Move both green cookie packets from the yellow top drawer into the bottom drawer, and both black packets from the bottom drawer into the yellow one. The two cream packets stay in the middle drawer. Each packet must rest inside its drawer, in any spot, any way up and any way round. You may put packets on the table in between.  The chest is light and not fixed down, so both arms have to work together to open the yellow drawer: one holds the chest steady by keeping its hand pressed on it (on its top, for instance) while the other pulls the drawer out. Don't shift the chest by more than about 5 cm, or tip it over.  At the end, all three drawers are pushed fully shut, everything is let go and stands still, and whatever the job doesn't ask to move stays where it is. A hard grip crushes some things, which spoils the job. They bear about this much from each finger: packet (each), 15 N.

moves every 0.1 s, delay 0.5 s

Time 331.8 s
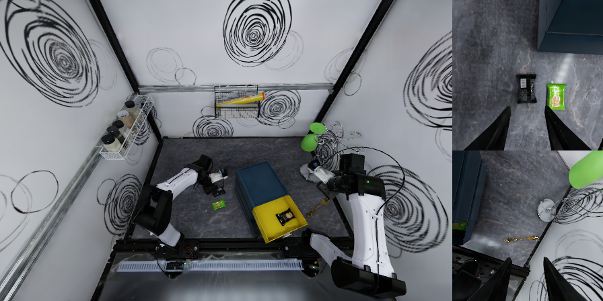C550 R610662334512588546576462552050 L489708356538591514538498408054

L504517498496499503500
L504517499496499503500
L503516499496499503500
L502514498497499503500
L500512497497499502500
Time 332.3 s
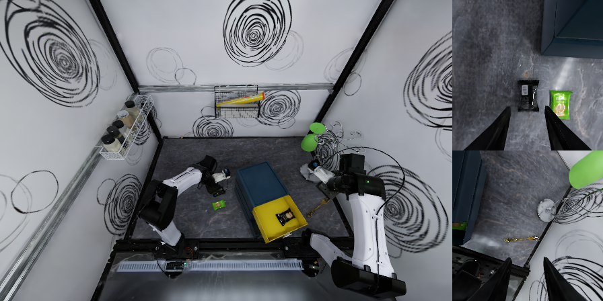C550 R610662334512588546576462552050 L492711357536592515539499408054

L498510497497499502500
L498510496496499502500
L497510496496499502500
L497510496496499502500
L497510495496499502500
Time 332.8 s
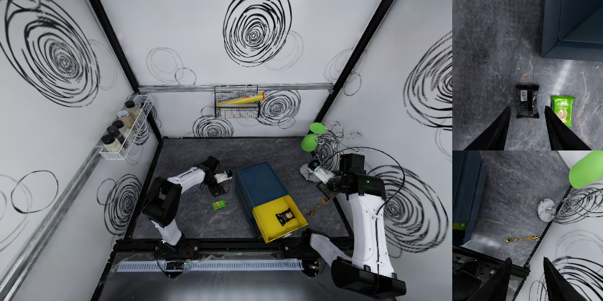C550 R610662334512588546576462552050 L494714358534593514539499408054

L498507496497499502500
L498504497
L498502497
L499501497
L499501497
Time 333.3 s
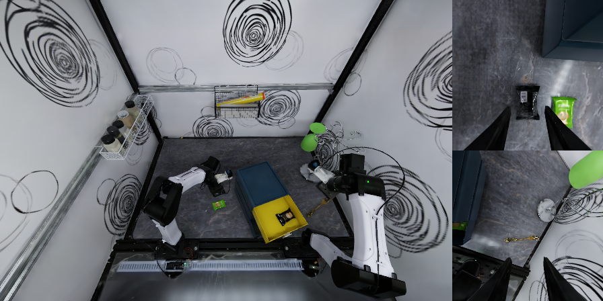C550 R610662334512588546576462552050 L494715358534593513540498408054

L500501498
hold
hold
hold
hold
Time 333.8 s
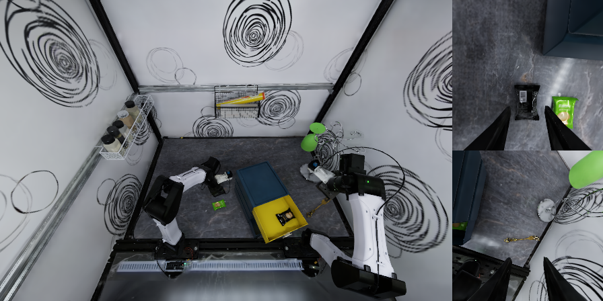C550 R610662334512588546576462552050 L494716358532594512541497409054

hold
L500507500
L500513500500500501500
L500513500
L500514500500500502500
L499514500
L499514501
L499512500500500501500
L499510500
L500510500
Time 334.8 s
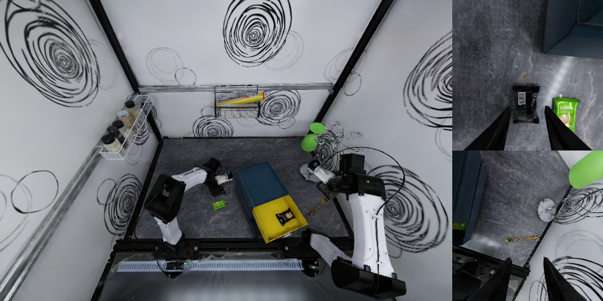C550 R610662334512588546576462552050 L494719357531594510540497409054

L500510500
L499511499
L499510499501500500495
L499508499501500500495
L500505500501500500495
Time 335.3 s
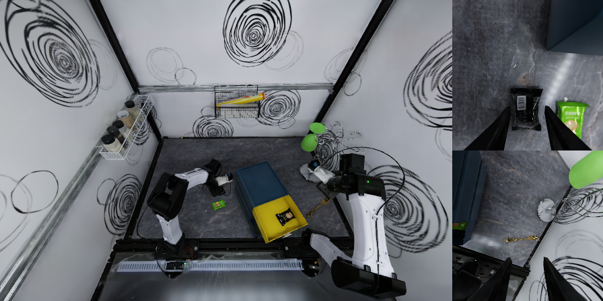C550 R610662334512588546576462552050 L494722357529595510541497409054

L500504499501500500495
L499504499500500500495
L499504499500500500495
L499504499500500500495
L499503498500500500495
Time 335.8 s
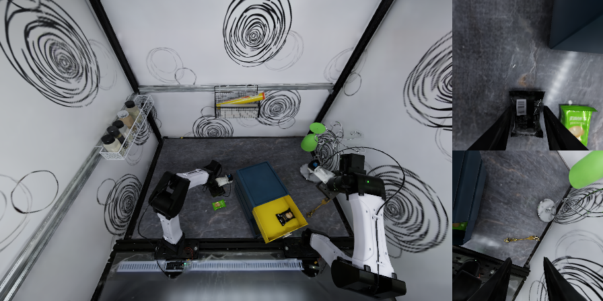C550 R610662334512588546576462552050 L494725357529595510540497409050

L499502499500500500495
L499501499500500500495
L499501499500500500495
L499501498499500500495
L499501498499500500495
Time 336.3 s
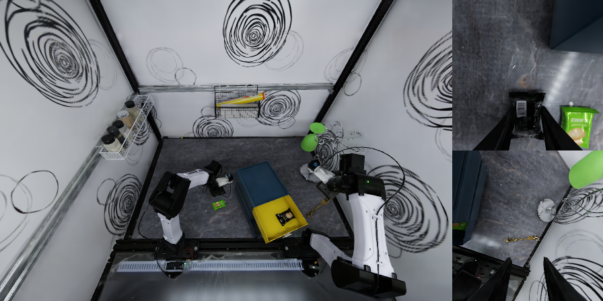C550 R610662334512588546576462552050 L494725358529595510540497409041

L499501497499500500495
L499501497499500500508
L499501497
L499501498
L499501498
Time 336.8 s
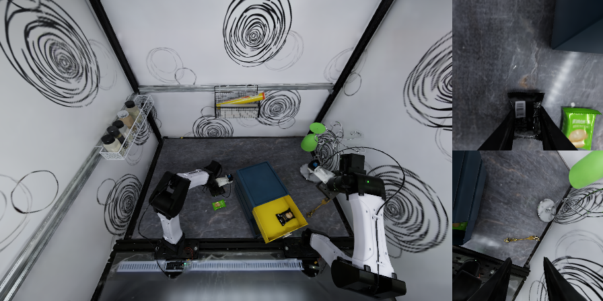C550 R610662334512588546576462552050 L494725358529595511541498409036

L499501498
L499501498
L499501497
L499501497
L500501497
L500501497
L499501498
L499501498
L499501498
L500501498
L500496498
L499491497
L497483495499500499500
L495476493500501498500
L492469490501501497500
L493463492504501495500
L496468499506501495500
L499477504505501496500
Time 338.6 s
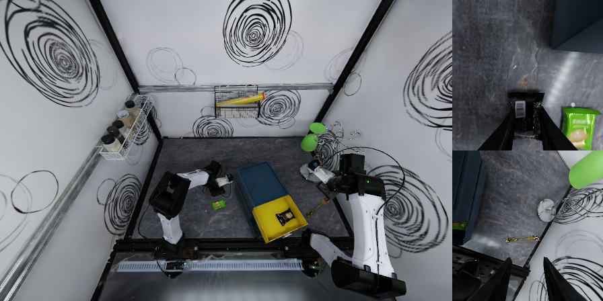C550 R610662334512588546576462552050 L494725358529595511540498409036

L501485506504501497500
L502488507504501498500
L502488508504501498500
L502487509505501497500
L502488509505501497500
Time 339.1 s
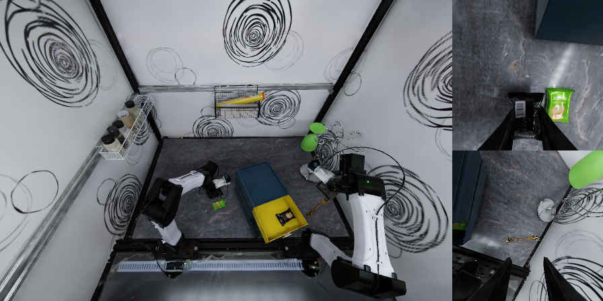C550 R610662334512588546576462552050 L490719352530595508540495409036

L503488509504500498500
L503491507503500498500
L503494506
L503496504
L502497503
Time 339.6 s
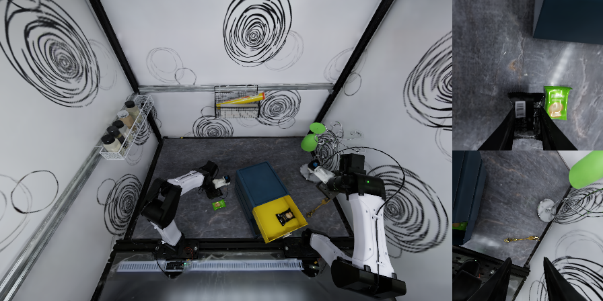C550 R610662334512588546576462552050 L490718351531595508540495408036

L501498503
L501499502
hold
hold
hold
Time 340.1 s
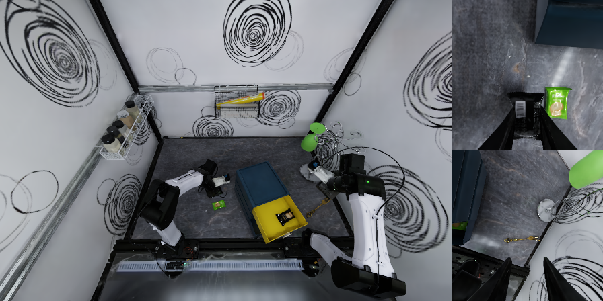C550 R610662334512588546576462552050 L490716353532594510539496408036

L496488492501501499500
L491475484502501497500
L488465473502502497500
L486466464499502497500
L489476452495503499500
L491483445493503500500
L495485440492504501500
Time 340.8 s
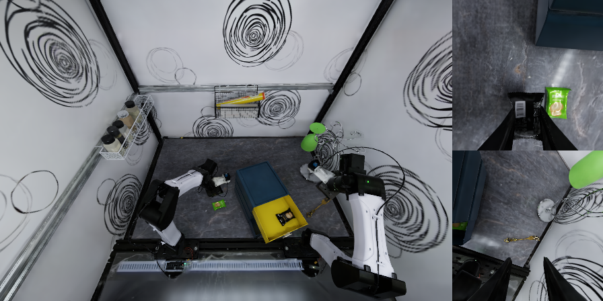C550 R610662334512588546576462552050 L491713353534593512539498408036

L499483438492504501500
L501484439492503501500
L501485440492501502500
L503486443492500502500
L504486446493498503500
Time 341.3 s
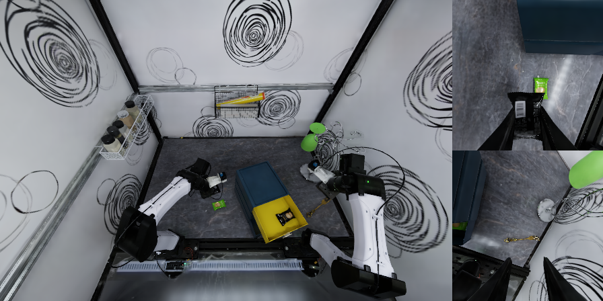C550 R610662334512588546576462552050 L488695343541589520537504407036

L506485454494496504500
L508484462496494504500
L506489475497493504500
L506491477498492504500
L508490477499491504500
